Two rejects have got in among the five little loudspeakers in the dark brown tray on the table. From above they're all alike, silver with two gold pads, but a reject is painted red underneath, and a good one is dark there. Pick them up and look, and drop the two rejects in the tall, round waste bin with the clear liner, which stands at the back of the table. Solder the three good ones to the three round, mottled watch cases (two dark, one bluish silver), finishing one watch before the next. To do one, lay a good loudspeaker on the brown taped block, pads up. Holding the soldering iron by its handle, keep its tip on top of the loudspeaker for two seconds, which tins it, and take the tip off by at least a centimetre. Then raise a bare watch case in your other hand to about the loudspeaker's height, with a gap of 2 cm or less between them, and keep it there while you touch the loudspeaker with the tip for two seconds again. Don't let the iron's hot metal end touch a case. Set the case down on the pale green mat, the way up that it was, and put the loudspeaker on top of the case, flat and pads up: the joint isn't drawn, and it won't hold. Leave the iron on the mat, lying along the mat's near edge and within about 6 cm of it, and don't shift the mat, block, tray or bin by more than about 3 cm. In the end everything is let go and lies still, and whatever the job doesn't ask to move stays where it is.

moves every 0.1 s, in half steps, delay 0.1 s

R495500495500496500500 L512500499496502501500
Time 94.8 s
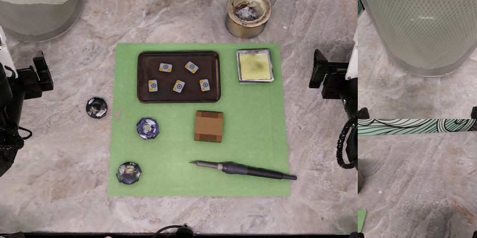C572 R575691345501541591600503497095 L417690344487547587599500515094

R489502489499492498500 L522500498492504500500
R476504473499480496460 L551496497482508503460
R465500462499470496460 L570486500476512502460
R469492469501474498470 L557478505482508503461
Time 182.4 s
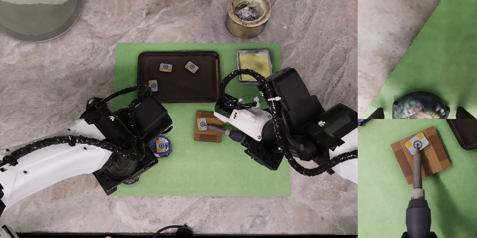C572 R527698302465592520549499587018 L471713290499600500583501556067

hold
L500500500500500500468
L500500500500500500468
L500500500500500500483
L500500500500500500492
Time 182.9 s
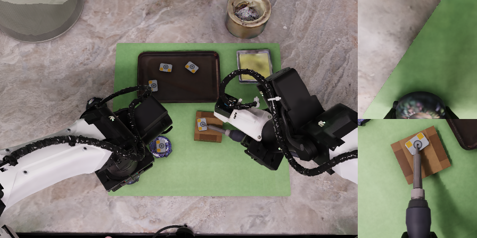C572 R527698302465592520549499587018 L471713290499600500583501556043

L500500500500500500492
L500500500500500500492
R498494507503500503490
R493486512508500506490
R493476512510500508490 L505486505505500497490
R493466512515500508490 L509470510510500491490
R493462514515500510490 L514450515516500483490
R490458517518500512490 L518432520521500478490
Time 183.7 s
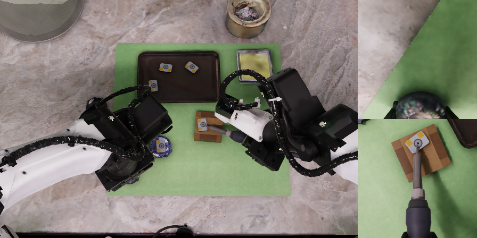C572 R527697302466592521549499587018 L471712290501600501583499556043

R488466518515500510490 L529436532515500486490
R488474518513500511490 L536448542505500495490
R488476518513500509490 L550470557499502502490
R488478518513500509490 L557484565495502505490
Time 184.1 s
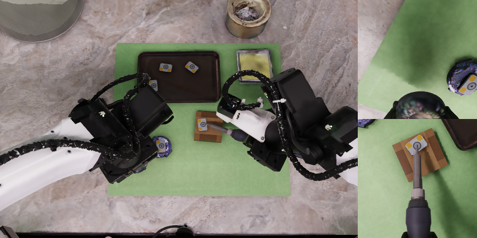C572 R527695302465591522549498587018 L477703295508599507583489555043

R488478518513500509490 L537494546495502505490
R488478518513500509490 L533496545496502507490
R488480518511500510490 L535494545496502507490
R490486515508500508490 L544494555496502507490
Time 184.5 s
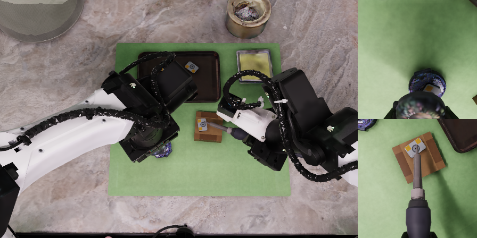C572 R527694302464590525549496587018 L485703303505600505582493556043

R492492510505500505490 L542496557495502505490
R495496505 L534502543496502507490
L530506533494504508490
L524512519494504508490
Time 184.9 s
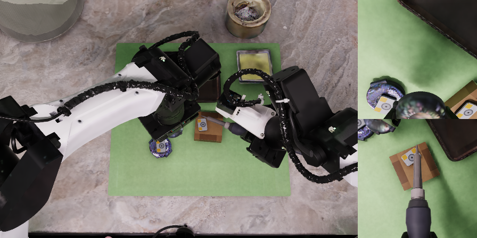C572 R526692304462588528549494587018 L493705312503600503582496557043

L521516509496504507490
L516516500497504505490
L515512500
R503504495498500499490 L515506500
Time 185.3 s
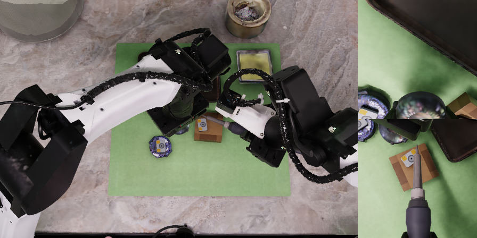C572 R526692304462588528549494587018 L496709314500600500582500557043

R506506492495500497490 L516502504501502502490
R507514488491500496490 L512496505
R510520485488500495490 L510494506
R510522483488498493490 L502494501
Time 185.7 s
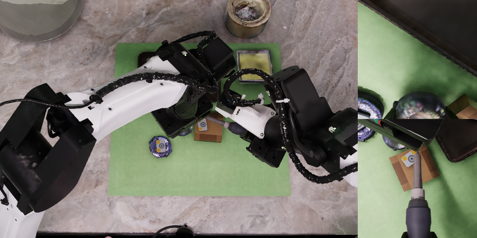C572 R526692304461588528549495587018 L497710314499600499583501556043

R510526483487498491490 L503494503
R510532483485500492490 L503494503
R510534485485500492490 L503494503
R510532485485500492490 L502494501
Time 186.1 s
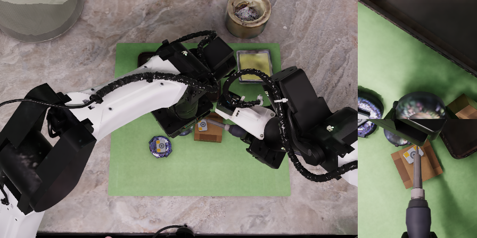C572 R526694303463589525549496587018 L498710314499600499583501556043

R510532485485500492490
R510528485487500491490
R508522485488500493490
R509518487490500494490
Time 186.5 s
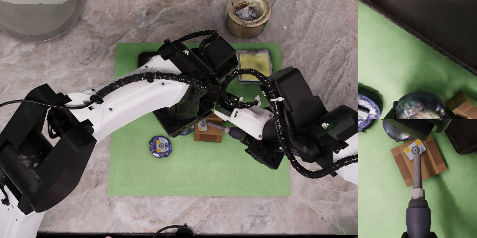C572 R526696303464590523549498587018 L498709314499600500583501556043

R509516487490500494490
R507516488492500494490
R507516488492500494490
R508514490493500496490
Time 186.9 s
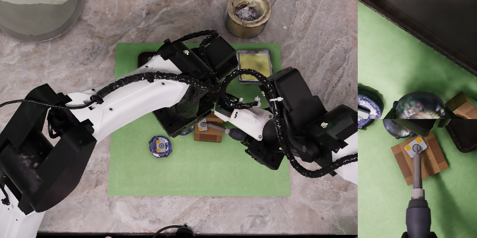C572 R527697302465591522549498587018 L498709314498600500583502556043

R507510494495500497490
R503506495
R501504496
R503504497
R503504497
R501504498
R501504496
R501504496
R501504498
R501504498
R501504498
R503502497
R501502498
R500502500
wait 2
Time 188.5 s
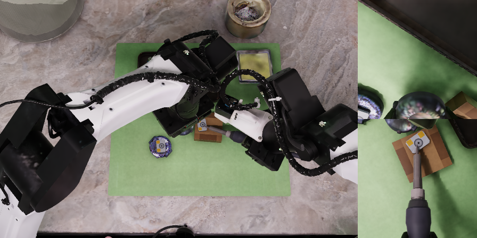C572 R527698302465592520549500587018 L498709314498600500583502556043

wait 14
R497492505505500503490
R494484510510500506490
R493474512512500507490
R495464512515500508490
R498450515510504516490 L496490501
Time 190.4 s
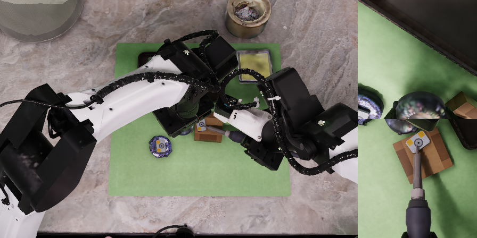C572 R527698302465592519549500587018 L498709314498600500583502556043

R497434521508508523490 L492478502
R511432542503512532490 L472458503501500498490
R520432561499514542490 L452440505503500497490
R511440555502510537490 L451440503
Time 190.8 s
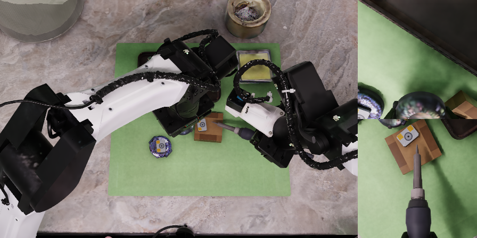C572 R532694304463591519555505583018 L497708314499600500583501556043

R507452550502504537490 L431452504503502497490
R502458545500500537490 L415476500501504498490
R511458555500504539490 L401492500502506499490
R524456568501508541490 L412510505505506497490
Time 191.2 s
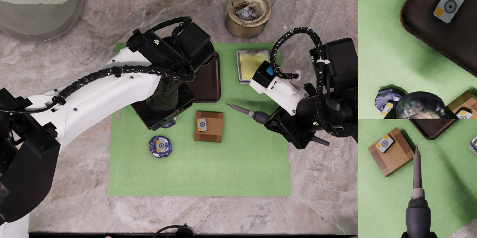C572 R539692310454587516562518576018 L487702316500600501582500558043

R527452571502508545490 L431524506509508494490
R516454560504504538490 L459524503509510494490
R516454558504504538490 L478532502503508497490
R515452556504504538490 L493528506503508497490
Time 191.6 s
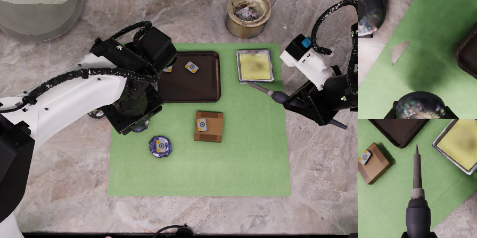C572 R547691319444582515566533567018 L475707315499600501582500558043

R514454552505504536490 L497526503501506498490
R517458549507504533490 L491530496496504501490
R509458541508502529490 L490530492495504503490
R507458540507502527490 L489526490493504504490
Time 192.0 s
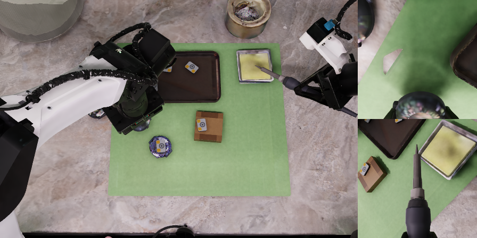C572 R552690326436575515565543562018 L476709316501600502582498557043

R503460534509502525490 L489520490495504503490
R502462531510502522490 L490514492495504503490
R500464529510502520490 L490512492
R500464529512502520490 L490510492
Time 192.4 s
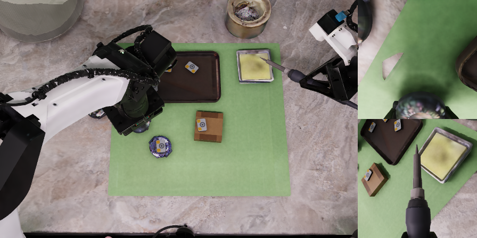C572 R555689328431571514564550559018 L475711316500600501583500556043

R502464531511502518490 L490508494
R501464529512502515490 L490506494
R500466529512502515490 L492506494
R499466527512502515490 L492506492
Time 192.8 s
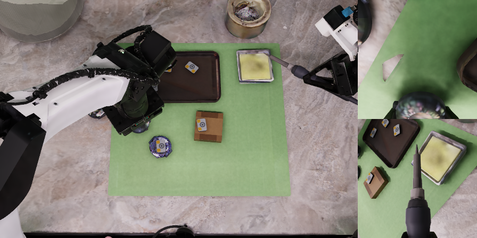C572 R556688330429569514563553557018 L475712316499600501583500555043

R499468525512500515490 L494506493
R496468522514500513490 L497504495
R493468520514500513490
R493468519515500510490
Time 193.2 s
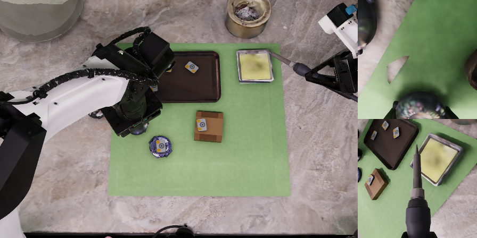C572 R557688331428568514562555556018 L474712315499600500584501555043

R493468519515500510490
R493468519515500510490
R494470518515500508490
R498476515514500505490
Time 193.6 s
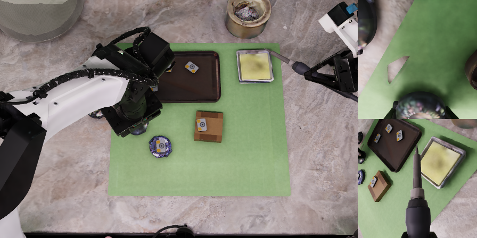C572 R557687332426565515561556556018 L474712315498600500584502555043

R499482513511500503490
R500486506506500500490
R501490504
R501492502
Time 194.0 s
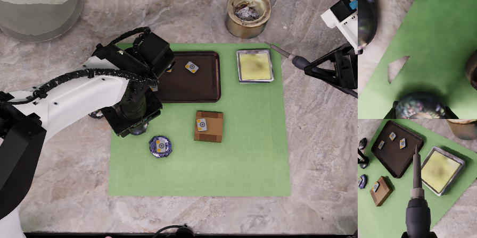C572 R556685333424563517559556558018 L474712315498600499584502555043

hold
hold
hold
hold
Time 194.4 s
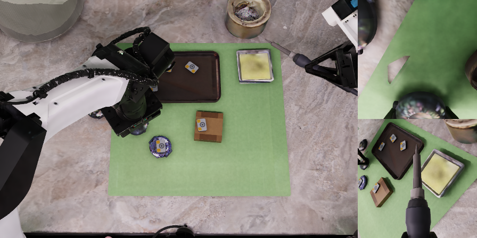C572 R556684334424563518560554559018 L474712315498600499584502555043

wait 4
L500500500500500500518
L500500500500500500518
L500500500500500500513
hold
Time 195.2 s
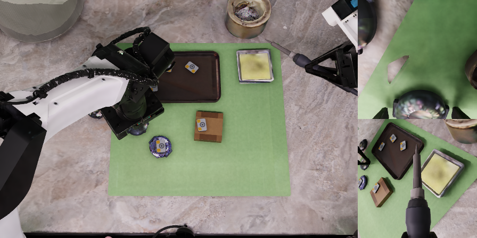C572 R556684334424563518560554559018 L474712315499600499584502555060

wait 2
L503486503505500497500
L506472507509500494500
L509450512513500488500
L516430521521500484500
L538424517517512487500
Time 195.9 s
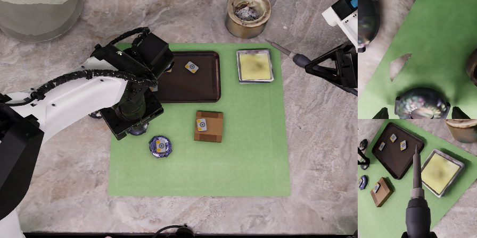C572 R556684334424563518560555559018 L474711315500600501584500555060

L558432509512522493500
L582454503505532497476
L596470497504538499476
L593490492499540504487
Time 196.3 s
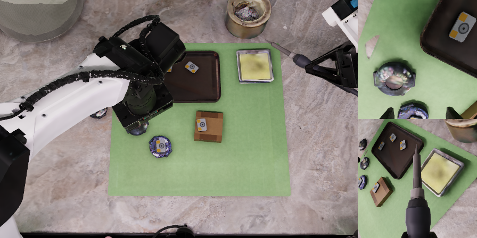C572 R556684334425563518560554559018 L483702317505600506588493547043

L589496491497538505500
L589490493499538504500
L579488495501536502500
L570496491501534502500
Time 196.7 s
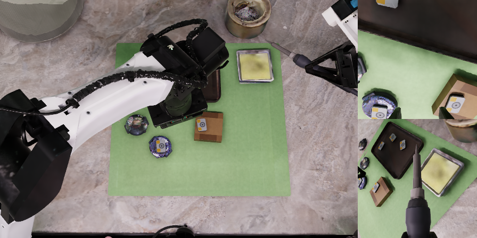C572 R556684334425563518560554559018 L498703315503600504596496529037

L558504493501530502500
L550508493501526502500
L536504496500520500500
L524506498500514500500
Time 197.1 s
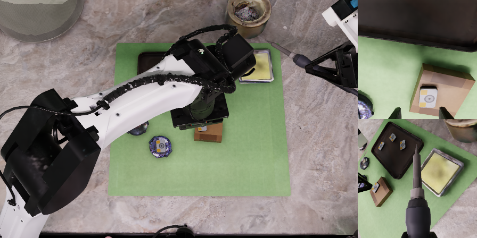C572 R556684334425563518560554559018 L506705314502600502599498516037

L516508500500510500500
L515510500501508502500
L515510502501508502500
L515508502500508500500
